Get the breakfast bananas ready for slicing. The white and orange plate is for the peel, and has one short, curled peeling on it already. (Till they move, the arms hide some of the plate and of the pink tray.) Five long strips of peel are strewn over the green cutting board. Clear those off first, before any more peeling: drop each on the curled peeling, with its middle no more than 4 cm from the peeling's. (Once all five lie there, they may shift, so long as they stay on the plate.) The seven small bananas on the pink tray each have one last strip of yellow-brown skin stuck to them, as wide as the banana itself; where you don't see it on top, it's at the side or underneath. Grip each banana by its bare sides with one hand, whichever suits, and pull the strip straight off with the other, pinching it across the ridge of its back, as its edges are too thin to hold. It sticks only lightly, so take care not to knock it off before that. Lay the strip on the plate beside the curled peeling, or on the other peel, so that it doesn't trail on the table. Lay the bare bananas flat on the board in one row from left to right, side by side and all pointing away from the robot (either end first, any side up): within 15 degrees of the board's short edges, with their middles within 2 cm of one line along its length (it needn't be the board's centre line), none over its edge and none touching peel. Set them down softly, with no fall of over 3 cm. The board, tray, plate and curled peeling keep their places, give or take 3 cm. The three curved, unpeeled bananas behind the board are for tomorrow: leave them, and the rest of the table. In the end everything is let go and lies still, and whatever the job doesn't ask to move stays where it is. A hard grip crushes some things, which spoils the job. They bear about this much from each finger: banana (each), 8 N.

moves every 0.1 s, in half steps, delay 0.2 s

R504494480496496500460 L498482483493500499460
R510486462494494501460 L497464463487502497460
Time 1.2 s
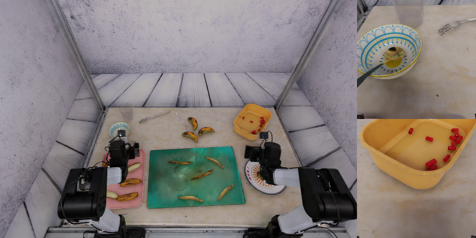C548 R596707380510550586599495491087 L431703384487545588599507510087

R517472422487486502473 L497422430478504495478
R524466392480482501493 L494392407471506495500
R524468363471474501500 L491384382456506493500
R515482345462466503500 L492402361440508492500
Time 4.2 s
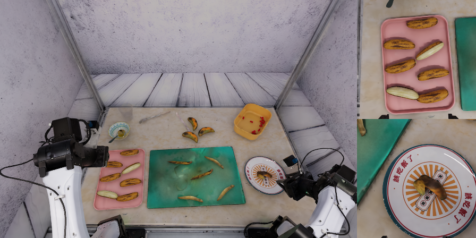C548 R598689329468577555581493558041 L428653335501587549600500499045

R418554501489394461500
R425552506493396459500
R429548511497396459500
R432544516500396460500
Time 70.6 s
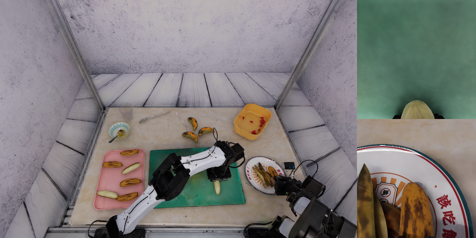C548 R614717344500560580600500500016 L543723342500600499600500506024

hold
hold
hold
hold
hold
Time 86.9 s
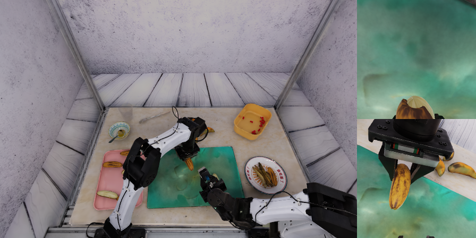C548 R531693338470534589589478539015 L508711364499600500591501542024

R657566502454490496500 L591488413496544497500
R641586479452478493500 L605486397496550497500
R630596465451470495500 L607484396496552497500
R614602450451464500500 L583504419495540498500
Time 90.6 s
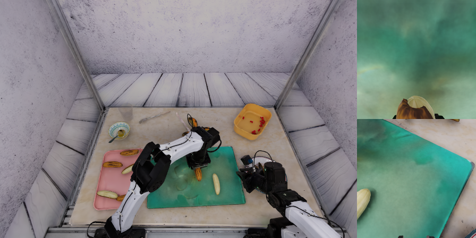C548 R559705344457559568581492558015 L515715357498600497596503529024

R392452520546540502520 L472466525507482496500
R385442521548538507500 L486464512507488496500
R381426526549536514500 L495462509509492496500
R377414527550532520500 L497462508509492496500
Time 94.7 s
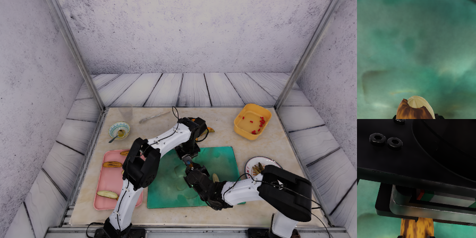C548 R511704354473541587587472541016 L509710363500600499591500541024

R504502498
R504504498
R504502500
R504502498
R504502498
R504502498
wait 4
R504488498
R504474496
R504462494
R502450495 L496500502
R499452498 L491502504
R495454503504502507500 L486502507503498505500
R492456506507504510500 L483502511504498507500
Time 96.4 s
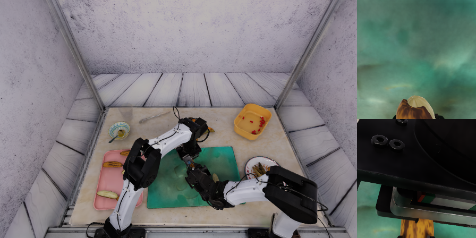C548 R513703353474545585585469542016 L511710361503600498591498541024

R490456507507504510500 L481502512504498507500
R490456507508504512500 L481502512504498507500
R491456509508504512500 L481502512504498507500
R493458508508504512500 L483502511504498507500
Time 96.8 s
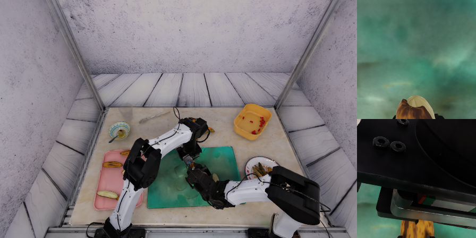C548 R513703353475546585585468543016 L511710361503600497591498541024

R493462508508504512500 L483504511504498507500
R492464506508504512500 L483506511504498507500
R493470508507504510500 L483508511504498507500
R493472508507504510500 L484508512505498506500
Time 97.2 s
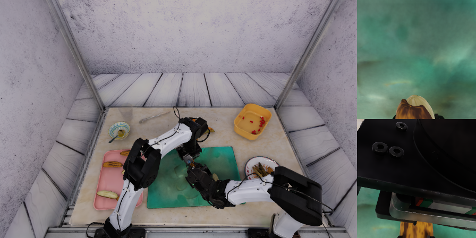C548 R513701353474546585585469542016 L511709361503600497591499541024

R495476507506504508500 L486508512504498504500
R496482504505504506500 L487508511504498504500
R496484504505502506500 L487508511504498504500
R497490504 L487508511
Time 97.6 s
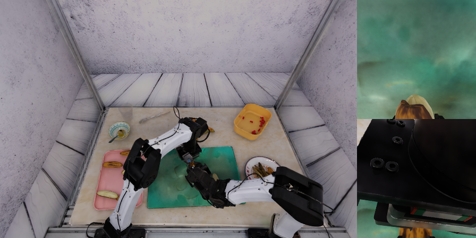C548 R512699353474544586586470541016 L510709361502600498591499541024

R499530494493494495500 L507504496
R501540493491494491500 L515504486496504496500
R501540493491494491500 L514504484493504495500
R501540493491494491500 L514504484493504495500
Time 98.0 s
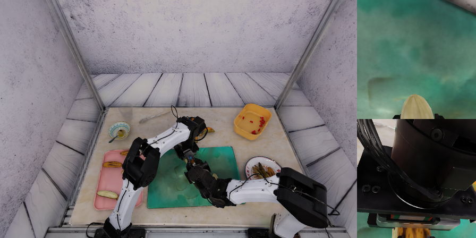C548 R511693355474537589589473537015 L507710365498600502590501543024

R501538493491494491500 L513502487494502496500
R503534492491496491500 L513500487496502496500
R505530491494496492500 L511496490496502496500
R505522493495498494500 L508494494
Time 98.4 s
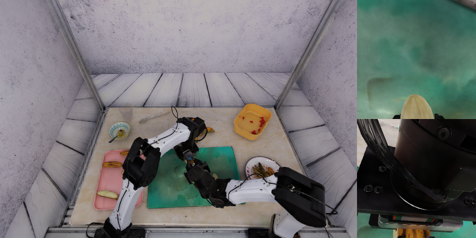C548 R511695354473539588588473538015 L507711364498600500591502542024

R504516496495498494500 L505494497
R502508499 L502494499
L503494501
L502494504
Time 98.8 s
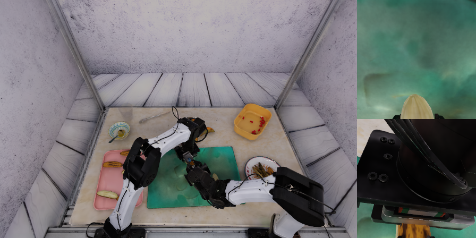C548 R511698353473542587587472541015 L508711363499600498591501542024

L502494504
R498494501 L502494504
R498494501 L502496504
R498494501 L502496504
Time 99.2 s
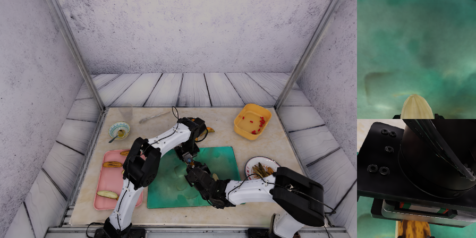C548 R511698353473542587587471541015 L508711363499600498591501542024

R496494502 L501496502
R496492502
R497492504
R499494503
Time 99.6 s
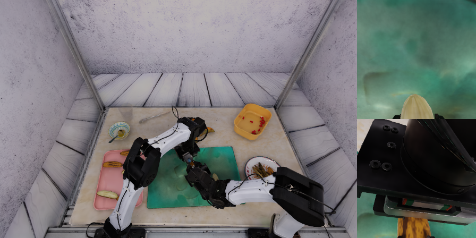C548 R512698353473543586587471541015 L508710363500600499591501542024

R499494503
R498496501
R498496501
R510486479
R520478459
R538464428
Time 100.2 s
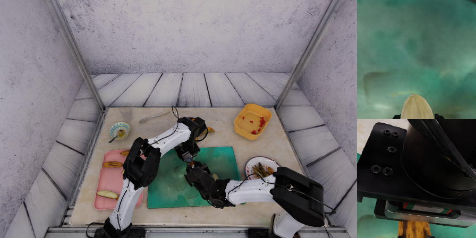C548 R511698353473542587587471541015 L508710363500600499591501542024

R554458402
R594470415496504500500
R628484439487504500500
R666506484478508500500 L502500504
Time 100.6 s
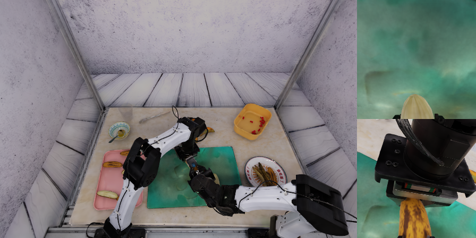C548 R515688341469540586587475542015 L508710363499600498591502541024

R682522515471506501500
R684548520466500499500 L516500488509506500500
R672566504463490498500 L531498473514514502500
R651586481462478496500 L560492446525526505500
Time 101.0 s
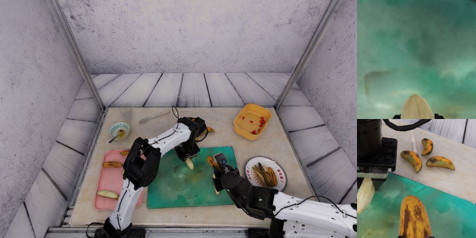C548 R546683345476543587594486532015 L508711363499600499591501541024

R635598466462470499500 L584478431536536505500
R617608453463464503500 L595470426544542503500
R600610446466458508500 L598470427546542502500
R552608447477452512500 L573490455541530502500
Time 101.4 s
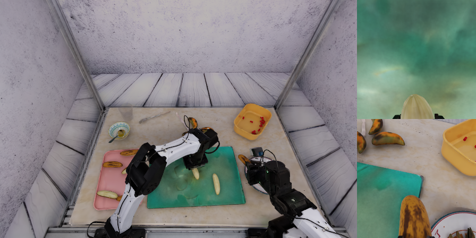C548 R582692347487555583597491521015 L520712349495599511598502520024

R512604456488450512500 L551512477534518501500
R469588469501450511500 L520528504522504500500
R464566482512462505500 L505536520515496499500
R470530497516472501500 L503536523512494496500
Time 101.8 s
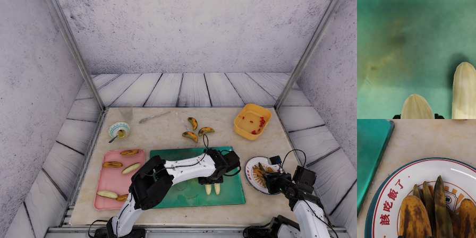C548 R595711340476568570595502530015 L531714338497597525600503502024

R479506502517480498500 L503540519508494498500
R481500498512486501500 L499544516506494499500
R481502494506490504500 L500546513504494500500
R481506489503492505500 L497538513503494501500
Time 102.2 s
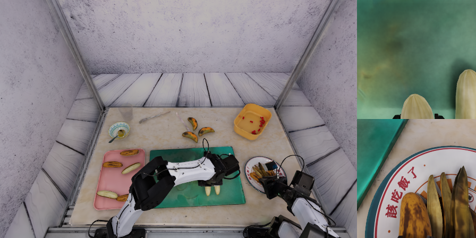C548 R594714340471565571592499538015 L531717339499596529600501502024

R481508489503492505500 L497530513503494501500
R484506490503494505500 L496520511503494501500
R488504495 L496518511503494501500
R491502495 L494516510502494504500
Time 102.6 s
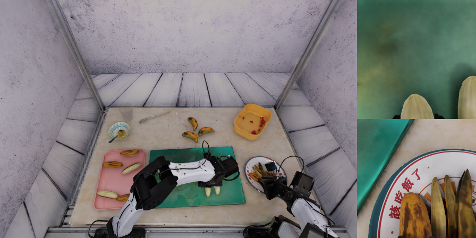C548 R592714340469563571592499540015 L532720340499596529600500502024

R494502496 L493516508502494504500
R496504497 L493514508
R498504496 L495510507
R498504496 L496504506
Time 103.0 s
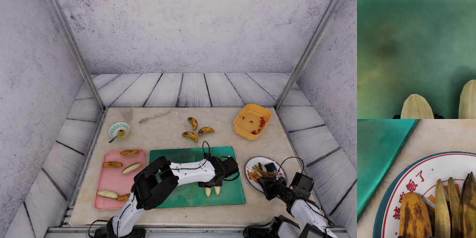C548 R591714340467562572591500542015 L531722340498596529600501504024

R498504496 L498500505
R498504496
R499504498
R499504498
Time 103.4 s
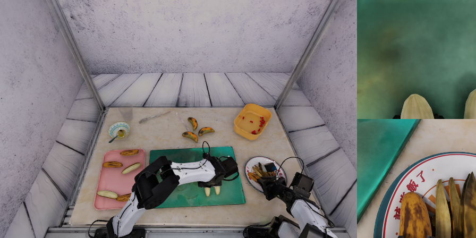C548 R591714340467562571591500542015 L531722341497595530600501505024

R499504498
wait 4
R502502499497500499515 L500500500500502500515
R502502499497500499515 L500500500500502500515
R503498501499500498509 L500500500500502500508
R506494504
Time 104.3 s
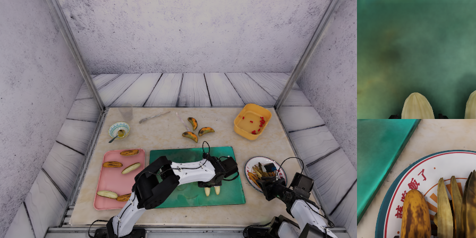C548 R591715339467563571591501542029 L531722341497595530600501505038

R507494505
R505496506
R504470507 L499478498
R504442509504500496500 L500454496
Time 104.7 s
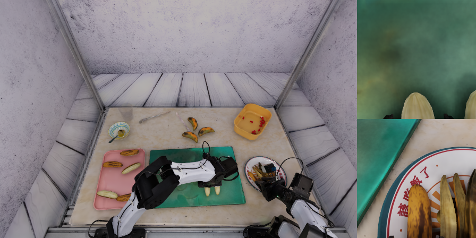C548 R591715339467563570591502541030 L531722341497595530600501505038

R472422534517492476500 L479418497498508501500
R436414556528484457500 L458384501496516500500
R392444558539478438500 L406394513492534502500
R395458563552486425500 L366418522487548502500
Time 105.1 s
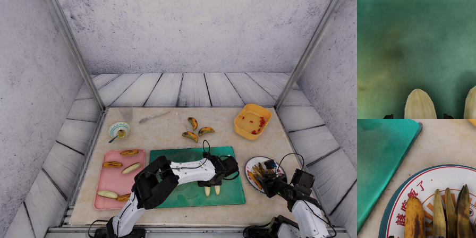C548 R584706342466561572585488551030 L529717341496595529600503503038

R396466547564494417500 L334458522481562507500
R402468533574500414500 L339482522479570508500
R400456514583500416540 L356486520479578504517
R398444506591498419540 L365482520482582500517
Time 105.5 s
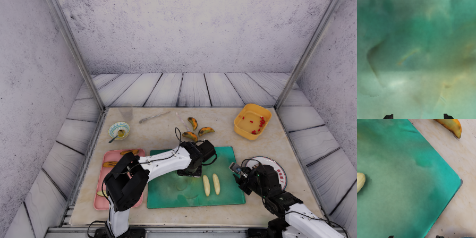C548 R557705343467558575554446565030 L501708347495597522598508484038

R387430498596496423522 L367478524483586497509
R377418494596492428500 L364478523483586497500
R364408492590488438500 L361480517481588498500
R362414483580484440500 L359484512482588500500
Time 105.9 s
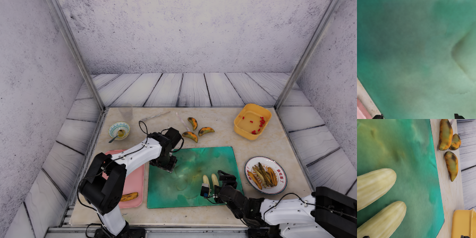C548 R535708338477540588503409542071 L474707354498599513589508455055

R395424487565490455500 L368484509482586500500
R420434488552494465500 L379480513484584499500
R461446497534500483500 L415480513487572495500
R485460501521504494500 L440488510488562495500
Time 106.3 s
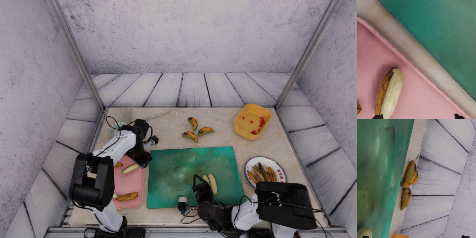C548 R515702334472518594470405509071 L447706359496600505570506429055

R499468503512506501500 L479492497490544494500
R499478503507506505500 L502492495494530492500
R499484503505504506500 L513490496496518493500
R498484501504504507500 L516490496498510492500
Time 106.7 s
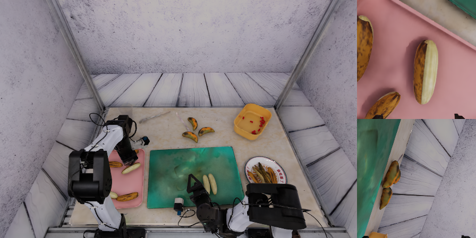C548 R513699334473512595464407502071 L438706360496600501553503415055

R498488501503504505500 L516492496498506492500
R497494499 L515492499498504492500
L515492499498502492500
L513494500499502494500
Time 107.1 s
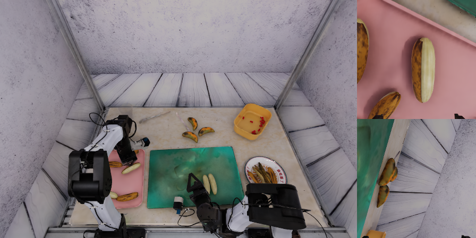C548 R513697334474510596467406501071 L438705360497600500549502413055

L510498497
L505502497
hold
hold
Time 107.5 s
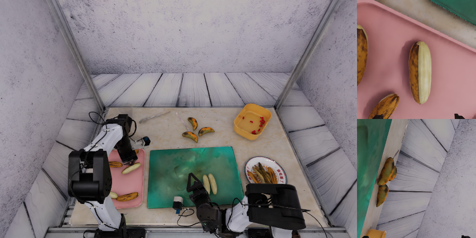C548 R513697334475510596467405501071 L439705360499600500549500413055

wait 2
L501516506497498499500
L504530512494498496500
L506544517491496495500
L508546525495496494500
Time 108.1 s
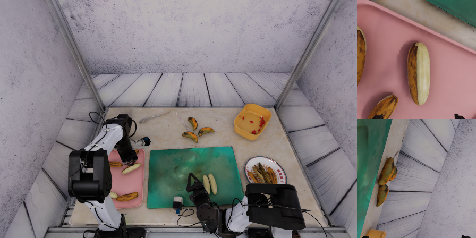C548 R513697334475510596467406501071 L440707360500600497549497413055

L509542527499496494500
L508538525502496495500
L505536520503496496500
L504536516505496497500
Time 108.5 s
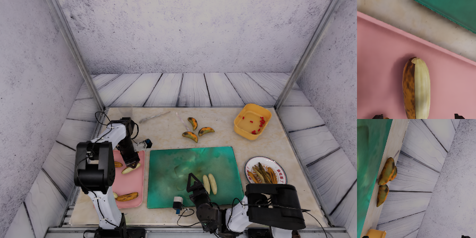C548 R513697334475510596467406501071 L441715361503600490549490413055

L504538507504496500500
L504540500
L507542492
L508540489
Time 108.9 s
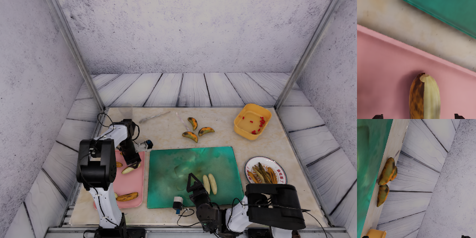C548 R513697334475510596467406501071 L441720362503600492549491413055

L507528492
L506516499
L502508504
L501508502
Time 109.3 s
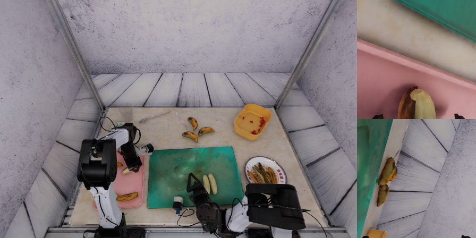C548 R513697334475510596467406501071 L442724361503600491549491413055

L502508499
L501508497
L501506497
L501504497
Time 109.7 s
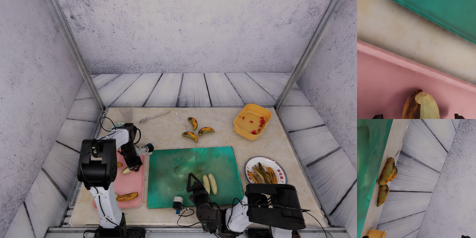C548 R513697334475510596467406501071 L442724361503600493550492414055

L502502499500500500472
L502502499500500500472
L501502497500500500485
L499500498
